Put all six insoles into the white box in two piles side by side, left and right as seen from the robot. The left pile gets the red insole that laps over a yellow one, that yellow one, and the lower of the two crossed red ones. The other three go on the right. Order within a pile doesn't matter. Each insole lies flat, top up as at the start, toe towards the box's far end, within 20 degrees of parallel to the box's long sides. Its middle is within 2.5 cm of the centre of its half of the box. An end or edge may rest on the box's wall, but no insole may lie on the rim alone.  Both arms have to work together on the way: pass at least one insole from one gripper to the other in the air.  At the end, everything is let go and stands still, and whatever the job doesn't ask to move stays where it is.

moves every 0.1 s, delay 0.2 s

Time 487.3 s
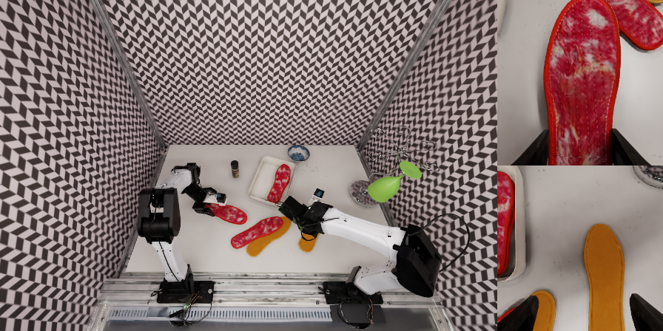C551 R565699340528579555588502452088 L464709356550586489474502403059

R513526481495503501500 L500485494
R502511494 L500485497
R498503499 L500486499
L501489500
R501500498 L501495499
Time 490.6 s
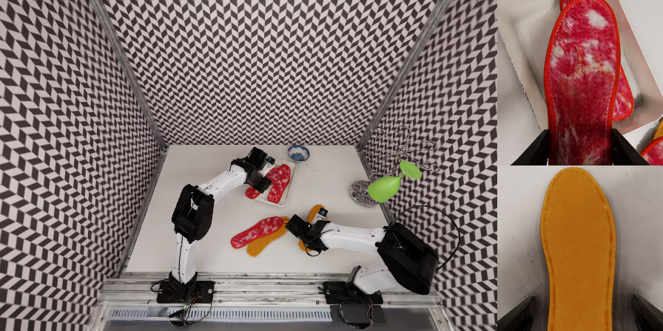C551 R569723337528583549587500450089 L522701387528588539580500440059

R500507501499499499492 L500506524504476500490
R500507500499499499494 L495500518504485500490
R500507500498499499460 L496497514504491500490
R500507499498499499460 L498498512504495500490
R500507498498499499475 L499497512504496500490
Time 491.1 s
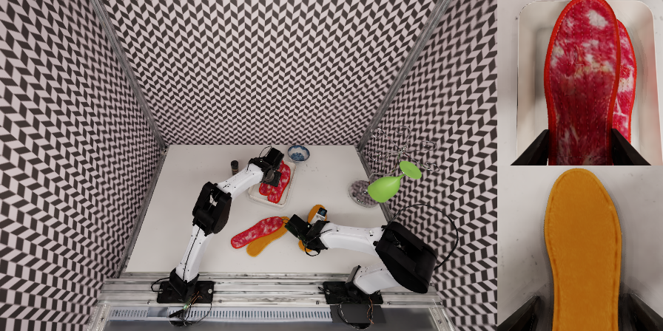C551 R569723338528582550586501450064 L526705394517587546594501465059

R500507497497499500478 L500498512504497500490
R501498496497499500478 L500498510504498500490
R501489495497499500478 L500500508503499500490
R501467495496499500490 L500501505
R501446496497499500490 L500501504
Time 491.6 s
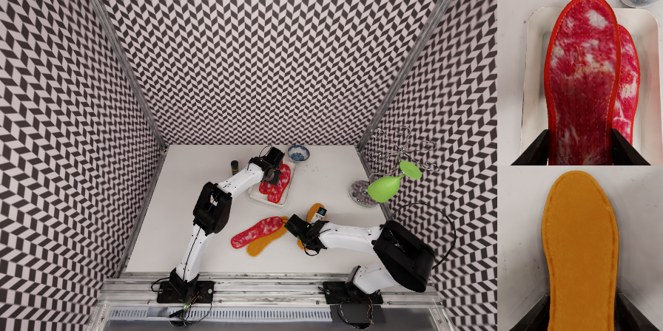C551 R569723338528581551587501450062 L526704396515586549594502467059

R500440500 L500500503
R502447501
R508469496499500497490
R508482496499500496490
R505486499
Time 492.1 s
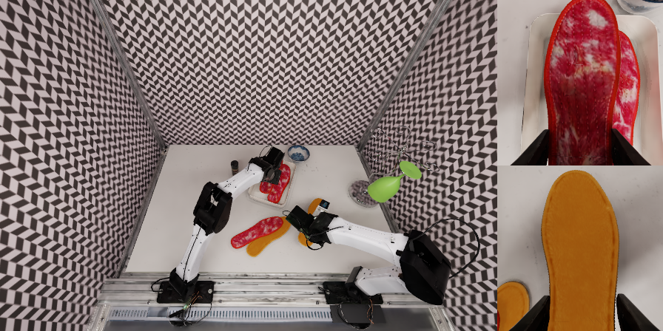C551 R567709337526584548587501451062 L526704397516585550595502468059

R502485502503501500490
R500484504504501501490
R499484505505501501490
R499486505505501501490
R500491504504500500490
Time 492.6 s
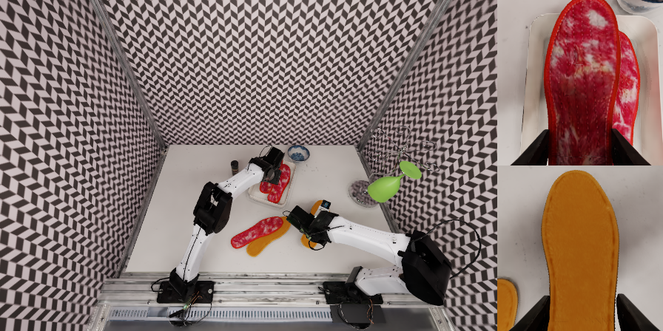C551 R569708336528584546587498451062 L526704397516585550595502468059

R502495503
R502497502
R501498502
R500499502
hold
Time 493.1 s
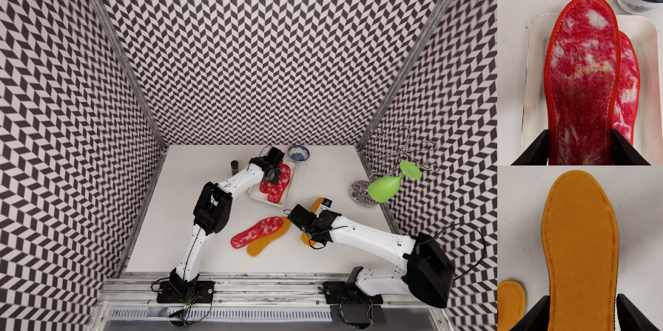C551 R569705337528583548587499451062 L526704397516585550595502467059

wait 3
L494505501499499501490
L488509502498498501490
L484525503498497501490
L480538506498496500490
L486537506
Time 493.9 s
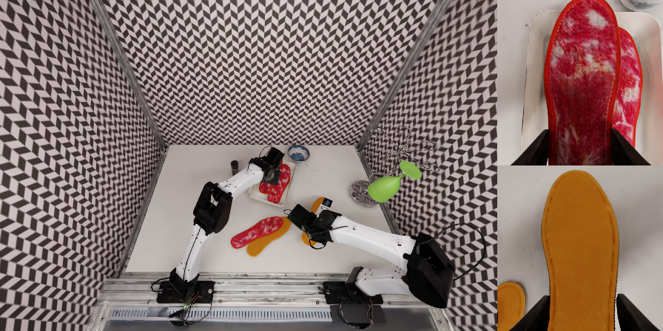C551 R569705337529583549587499451062 L524707397514586549595502468059

L495528507
L503516507503500497490
L505510506503500497490
L504505505503500498490
L503502504
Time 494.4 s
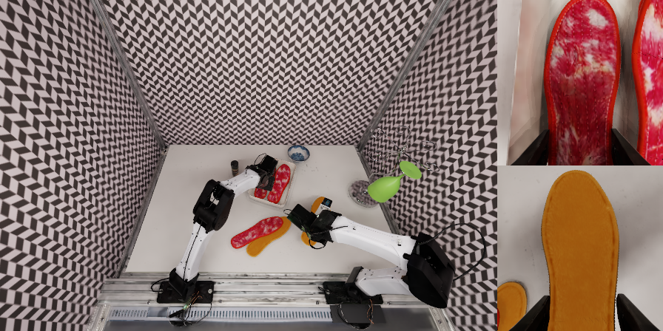C551 R569705337528582549587500451062 L520720397512587547596503471059

L502501502501500499514
L501500502501500499510
L501500502501500499508
hold
hold
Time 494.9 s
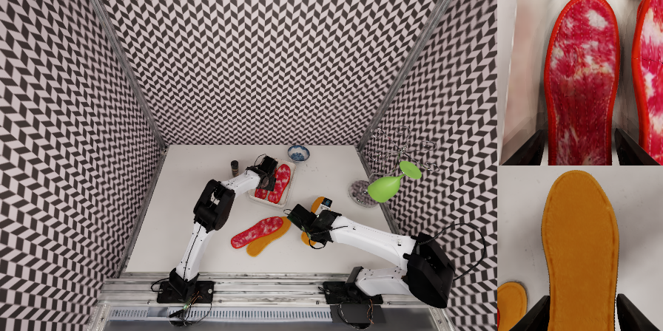C551 R569705337528582549587500451062 L520720398513586549596502471069

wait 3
L500494499
L500488499
L500473499
L500457500
L498436489501504499500
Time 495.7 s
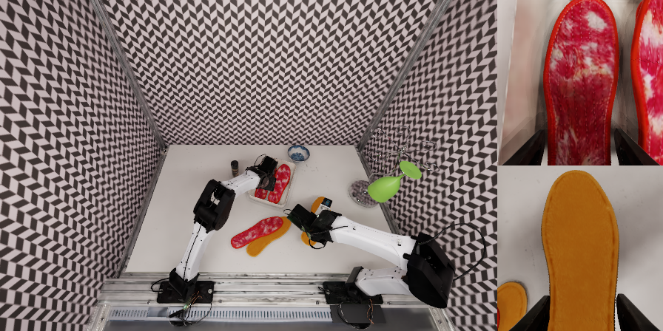C551 R569705337528582549587500451062 L520720398513587548596502470069

L495423475502508498500
L487435447502517497506
L482451429503523496506
R497495504 L482472416502528495508
R495489508 L490481419504531493505
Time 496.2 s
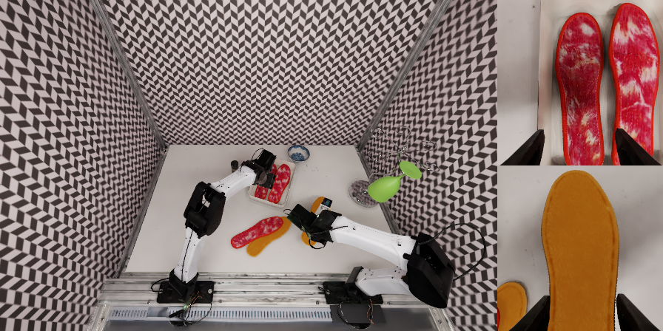C551 R569705337528582549587500451062 L514704385518588545592501460075

R486479523500499500490 L496481422505533491507
R481473534499498499490 L497479424506533490505
R473480549498496498490 L497477424506533490507
R468490556498494497490 L496479422505533490505
R465503561497493496490 L497494430504530491506
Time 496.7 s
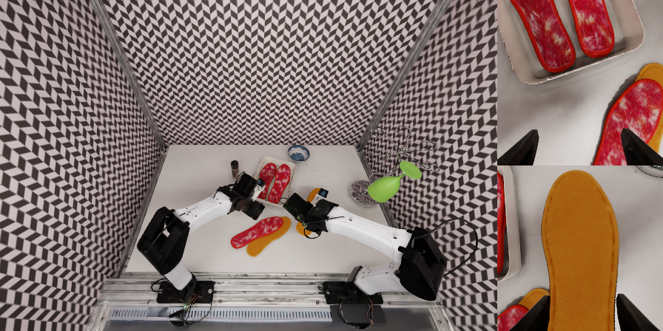C551 R561696349526581552587504450062 L505703351537587533571496430085

R462508564497492497490 L498510438502527493500
R459508567499492499490 L502519461501518495500
R458507568500492500490 L507518481502511496500
R461512562500492500490 L511502498504506494500
R465518557500493500490 L512494503504504494500
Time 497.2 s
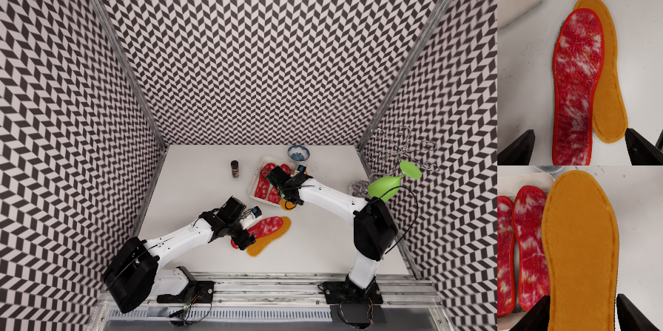C551 R546698376526581552590499456062 L501710328547586520549493413090

R476521539499494499490 L510490502503503495500
R483520526498496499490 L508491501502502496500
R491512512498497500490 L506493500502502497500
R494506507 L506493500502502497500
R498504502 L505493499501502497500
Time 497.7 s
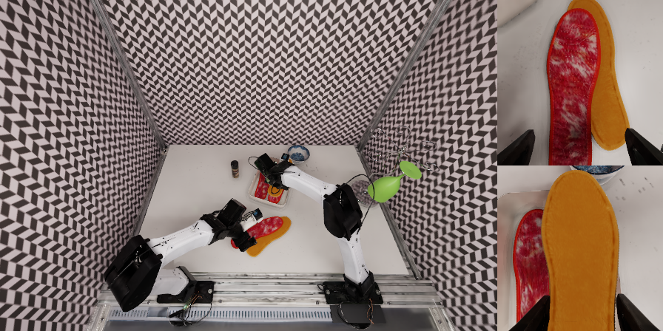C551 R536704392524581554592499461062 L503710329550584521547493412090

R499504502 L504494499
R499505501 L502495500
R499505501 L502495500
R499504501 L501496501
R499504501 L501497501
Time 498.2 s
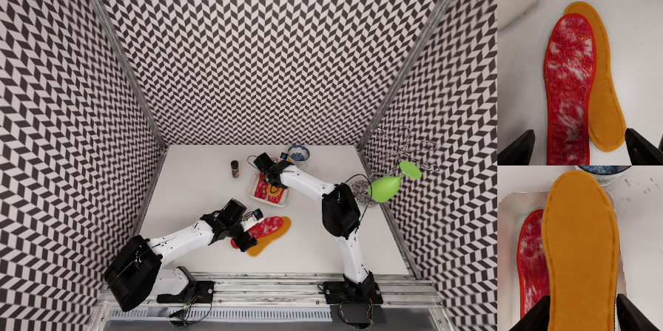C551 R536704393523581553592499461062 L504709328552583520546493411090

R499503501 L500498501
hold
hold
hold
hold
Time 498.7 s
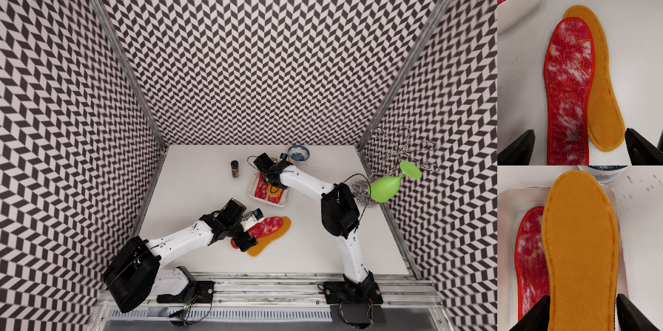C551 R536705393523582553592499462062 L504709328553582520545493411090

R502504499 L501502503
R504508496501499500490 L502504506
R507521494 L503512511500501500500
R508529492 L504521515
R505521496 L503526513
R500512500503499502490 L502526511501501500500
R498507502503499502490 L501522506
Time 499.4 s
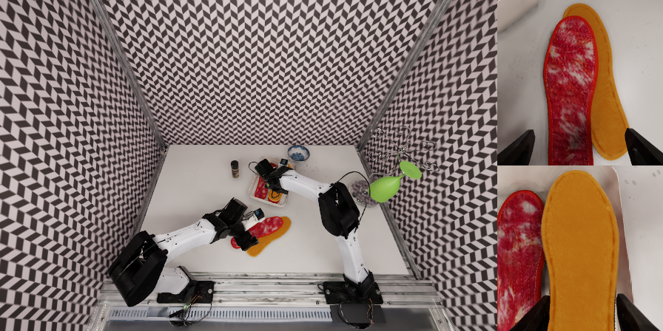C551 R538715391524582551593496463062 L506714331553583519544493410090

R499508500 L498521502
R501506499 L496520500
R502506497 L496519500
R502504496499500500514 L495519499
R503504496499500500510 L494519499498499502500
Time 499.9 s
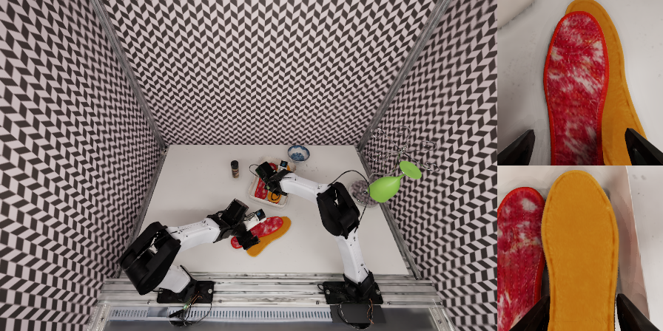C551 R537716392522581554593500463062 L507718333555581521542494410090

R504505495499500499508 L494518498498499502500
R504504495 L494517498498499502500
R503497495 L493516497497499502496
R501488498 L493514497497499502500
R501472499 L493513497497499502492
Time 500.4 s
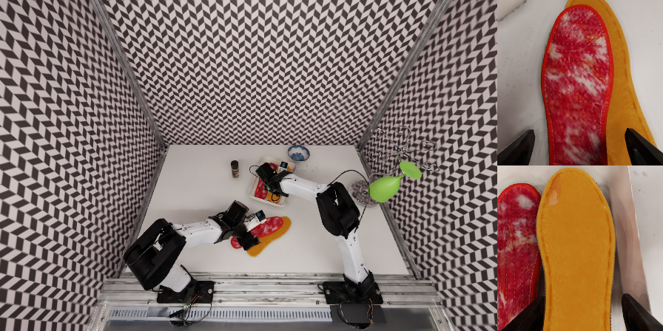C551 R538718391522582553593499463071 L507720333555581521542495409089

R500458499 L493512497497499502494
R505435499501498501500 L492513496497499502460
R512417497501497502500 L492513496497498502460
R538427489500490502507 L493511496497499502475
R560446483499483501507 L494509496497499503483
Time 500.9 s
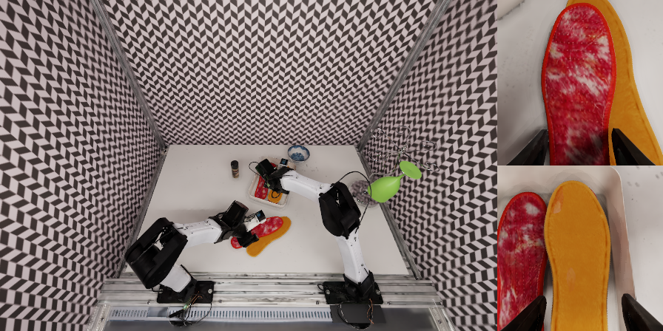C551 R539704392521582553594499465072 L507721333556580521542494410057

R577472476497478499510 L494501496497499503483
R575486480498474500506 L494493496497499503483
R560489487500471502508 L494473496497499503490
R550488490501470503505 L494452496498499503490
R530485496503473503505 L497446499
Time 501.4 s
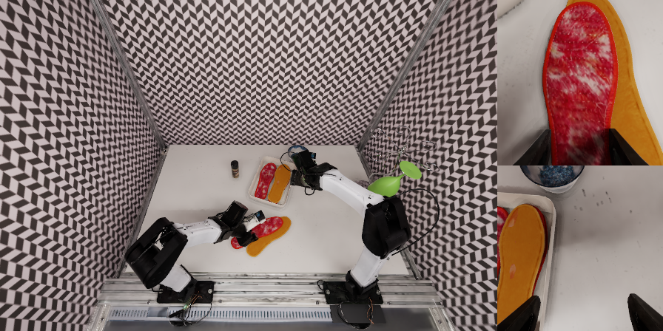C551 R571696382513586550598497480085 L506720333554582519542493410057

R516486498504477502500 L499451501
R500489500504483502500 L496475497
R492491500504488502500 L495490495497499503490
R491490501504493502500 L496493497
R493489501504495502500 L500490501
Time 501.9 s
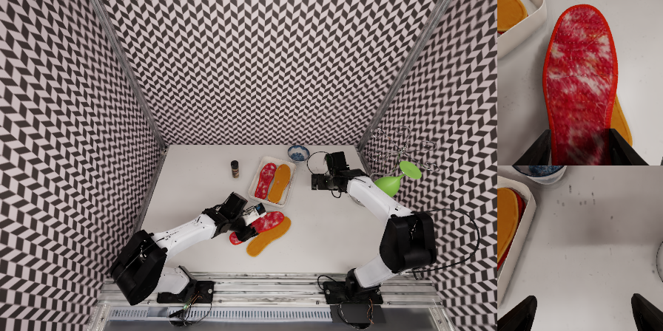C551 R582695380501586550600499501090 L505707332554582518543492410057

R495489502504497502500 L502488503
R495489502504498502500 L503487504503499499490
R496490502504499502500 L503488505503499499490
R498494501 L502490504
R499498500 L501495502
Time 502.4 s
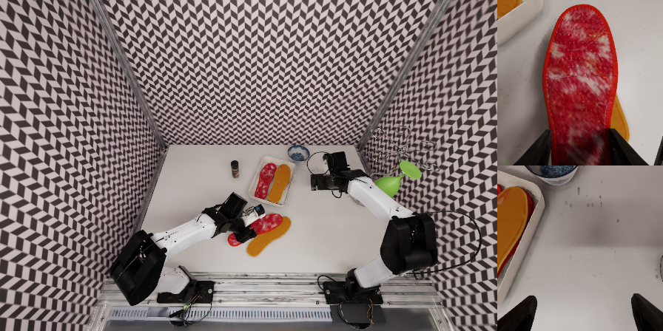C551 R581693381498585553600500504090 L505706332553583518543493410057

hold
hold
hold
hold
hold
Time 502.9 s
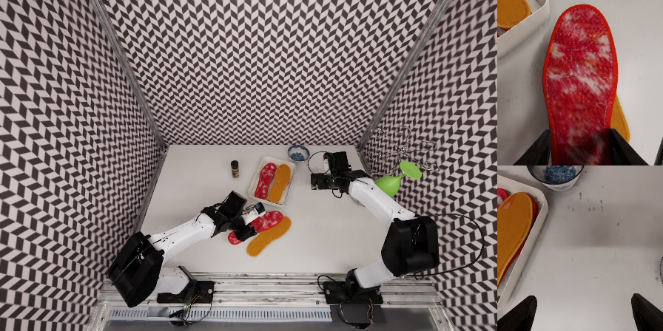C551 R581692381497584554600500504090 L505705333553583520544494410057

L501493502
L502485505500499499490
L506475523500492499490
L510469539500486499490
L514481560499478500490
L513500573498472501490
L511516579496468502490
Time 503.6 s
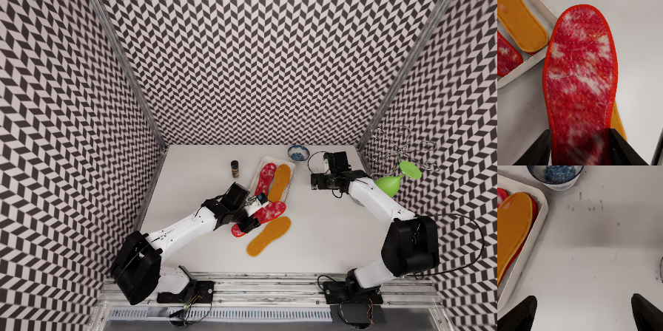C551 R581692381497584554600500504090 L510693343554580528552495415057

L511518583498466501490
L514511588501465500490
L515507591503464499490
L512512585503466499490
L507521577501468500490
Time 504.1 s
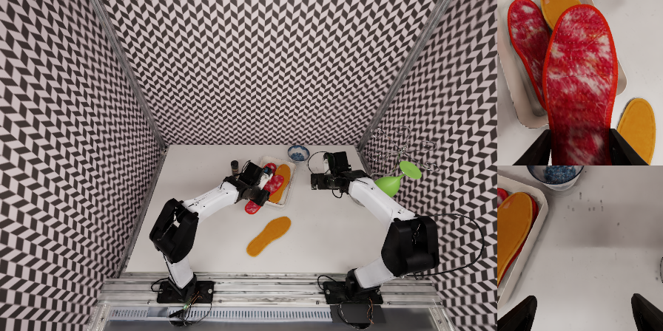C551 R581692381497584554600500504090 L519697375538582542580493440057

L500526555499474501490
L495527538498480502490
L491522518498487502490
L491516510499492502490
L491512507499495502490
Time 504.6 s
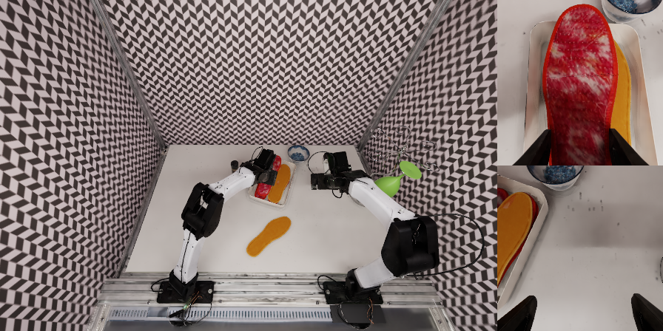C551 R581692381497584554600500504090 L524702396527580553593493465057

L492512506499497502490
L492512506499497502490
L493512506499498503490
L494512505499498502490
L496509503
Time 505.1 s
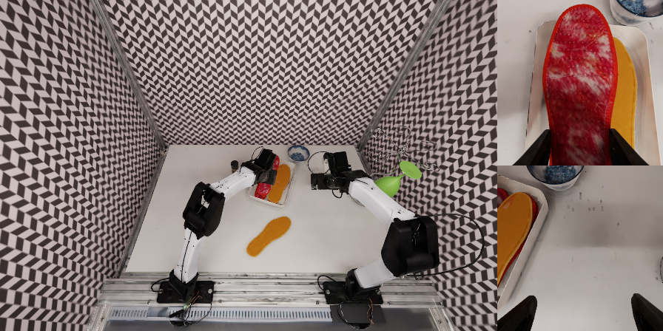C551 R581692381497584554600500504090 L522703397525581554594493468057

L499504501
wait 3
L499504504500501500490
L497508507500502500490
L496520510
L496529511501503500490
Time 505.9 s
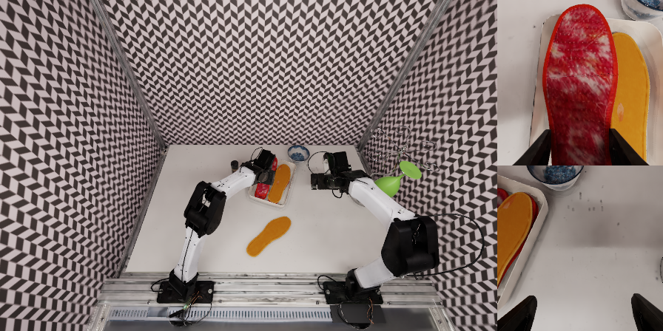C551 R581692381497584554600500504090 L521706398522582553595494469057

L499530506501504500490
L502528501500504500490
L504521499500504499490
L504517499500503499490
L503512498500503499490
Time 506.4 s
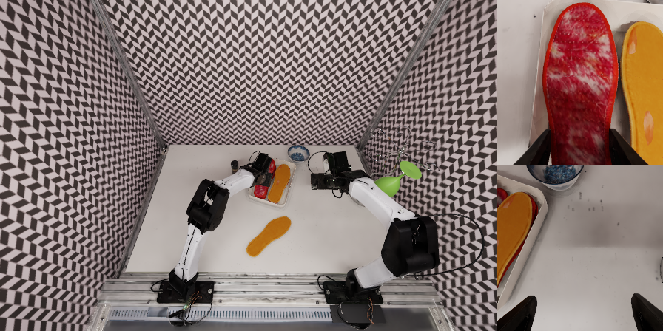C551 R581692381497584554600500504090 L519715401522582554595495469057

L502509497
L501507497499503500514
L501506497499503500510
L501505497499503500508
L500506496
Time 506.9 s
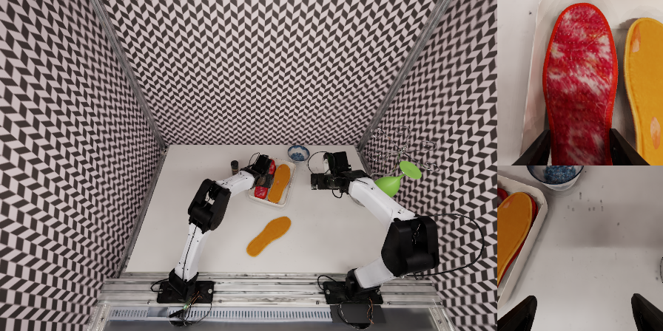C551 R581692381497584554600500504090 L520717402523581554595494468068

L500506496
L500505496
L499503498
L499503498
L499496499
